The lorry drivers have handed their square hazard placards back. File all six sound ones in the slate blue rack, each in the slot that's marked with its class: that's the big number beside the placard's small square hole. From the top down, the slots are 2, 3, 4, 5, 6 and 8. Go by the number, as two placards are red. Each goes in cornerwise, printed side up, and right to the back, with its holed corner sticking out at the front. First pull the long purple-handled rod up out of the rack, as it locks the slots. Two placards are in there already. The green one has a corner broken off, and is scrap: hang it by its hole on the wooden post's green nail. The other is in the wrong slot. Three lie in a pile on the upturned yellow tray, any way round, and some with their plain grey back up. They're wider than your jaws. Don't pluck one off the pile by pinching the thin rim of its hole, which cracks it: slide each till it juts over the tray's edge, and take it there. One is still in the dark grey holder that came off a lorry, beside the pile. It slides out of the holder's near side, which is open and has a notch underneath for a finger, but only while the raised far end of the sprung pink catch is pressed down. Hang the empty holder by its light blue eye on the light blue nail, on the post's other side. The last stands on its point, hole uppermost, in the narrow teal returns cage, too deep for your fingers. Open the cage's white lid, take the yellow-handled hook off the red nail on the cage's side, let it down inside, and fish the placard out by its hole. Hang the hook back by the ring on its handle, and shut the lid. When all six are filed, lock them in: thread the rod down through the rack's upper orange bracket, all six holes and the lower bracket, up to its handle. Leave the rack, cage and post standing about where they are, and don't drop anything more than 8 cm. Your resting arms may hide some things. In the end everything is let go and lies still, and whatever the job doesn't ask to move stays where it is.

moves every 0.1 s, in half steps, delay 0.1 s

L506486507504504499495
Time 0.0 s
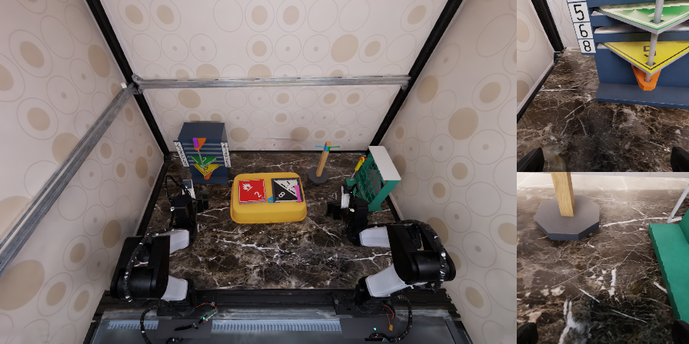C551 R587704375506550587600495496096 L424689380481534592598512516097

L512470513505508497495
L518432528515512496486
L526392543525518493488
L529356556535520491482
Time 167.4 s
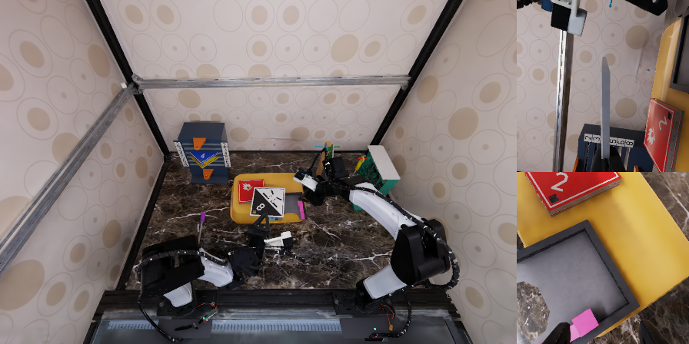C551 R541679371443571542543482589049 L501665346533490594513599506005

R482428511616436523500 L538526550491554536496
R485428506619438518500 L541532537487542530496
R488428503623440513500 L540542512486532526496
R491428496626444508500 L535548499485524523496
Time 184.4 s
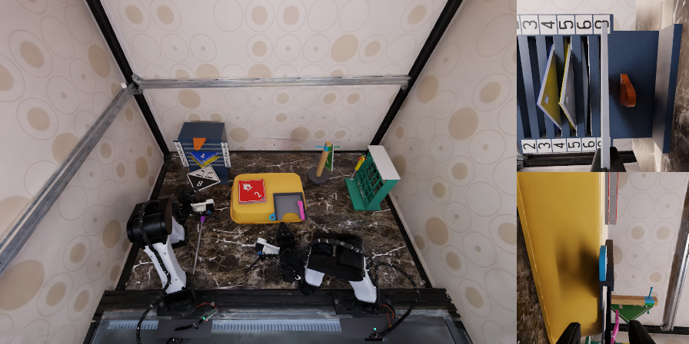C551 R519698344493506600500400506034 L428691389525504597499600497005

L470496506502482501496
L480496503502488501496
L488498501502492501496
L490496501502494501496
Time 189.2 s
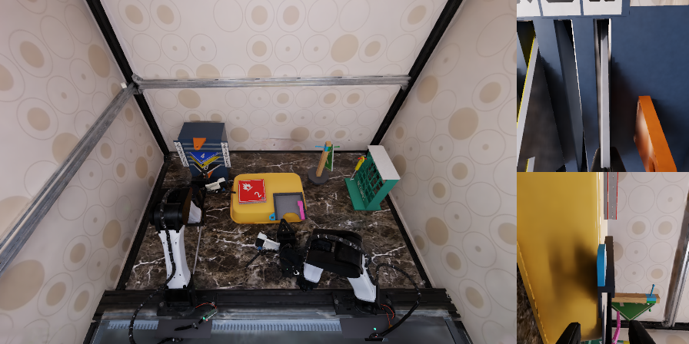C551 R521698349497506600501400506034 L434691413504499600499600501005

R484502533499492498500
R485504531499492498487
R487508528499494496487
R488508518498492494493
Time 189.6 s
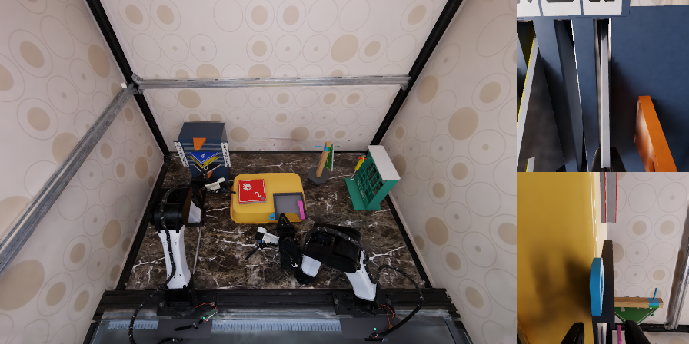C551 R520698355497505600502400505022 L434691413504499600499600501005

R487506507499492496500
R487504499499492496500
R489504497499494496500
R489502499499494496478
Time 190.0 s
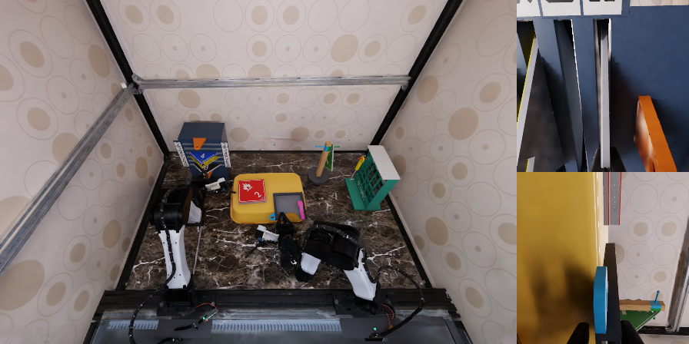C551 R520699356496506600502400506022 L434691413504499600499600501005

R489502499499494496478
R491502498499494496493
R493504498
R493506498
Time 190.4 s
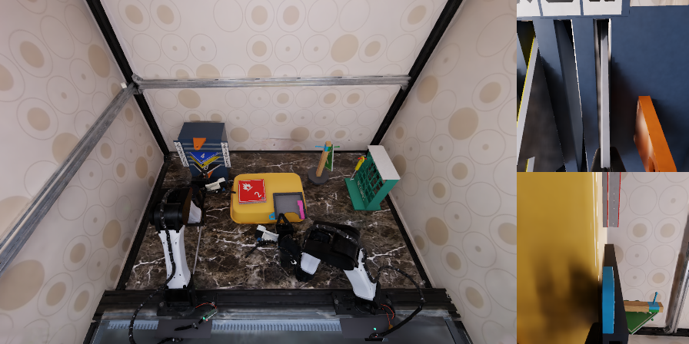C551 R520698357496505600500400505003 L434691413504499600499600501005

R493506498
R493506498
R495506497
R495506497
R495506497
R498506499
R498506499
R498506499
R498506499
R500506500
R500506500
R499506498
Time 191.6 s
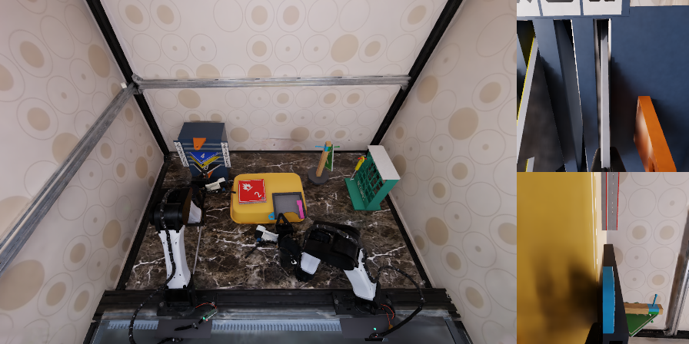C551 R519698357495505600500400505003 L434691413504499600499600501005

R499506498
R502506499
R502506499
R502488499497500497498 L500502500500500500514
R503470497496500493498 L500502500500500500513
R503448497496502493498 L499496482502500499510
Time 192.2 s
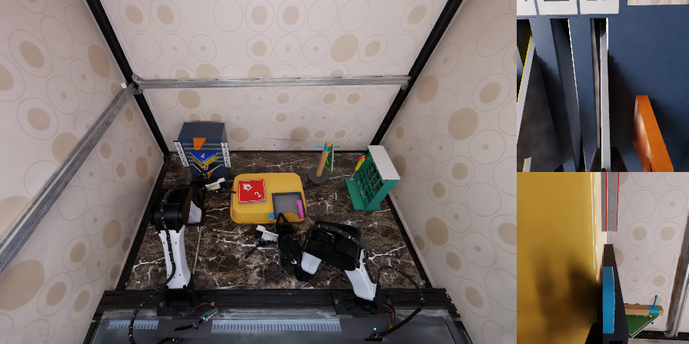C551 R519697356493507599500400507003 L433694414502503600499600497017

R508432498498506492498 L503478464510502499500
R516402500501512502498 L503486439506504498500
R525376500502518516498 L504492420499504498500
R543372515499528542498 L507486407489506489494
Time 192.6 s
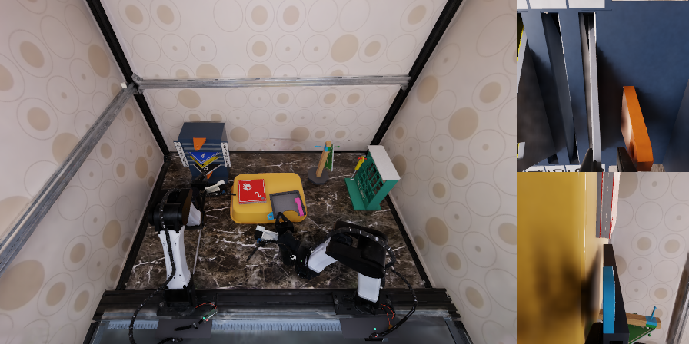C551 R519690355489515598495401515003 L433694407501504600500600496017

R558382530494536562498 L507480403480506478494
R565406559489544577498 L513462408474504463491
R578422585485550585498 L516434419476502455494
R577430604484552589498 L540438433472496447493
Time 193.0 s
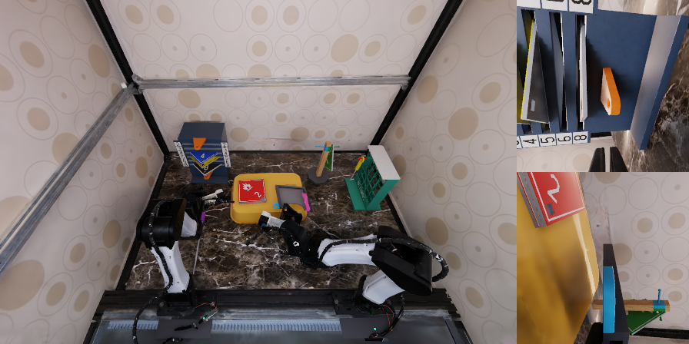C551 R526680361497525597528407525003 L433691393501518598514597482002

R573428613483550593498 L562464438464492441500
R569422618486550597498 L593498446453488438500
R565420621488550596498 L607510457448484437500
R560428625490550594498 L614498468450480437500
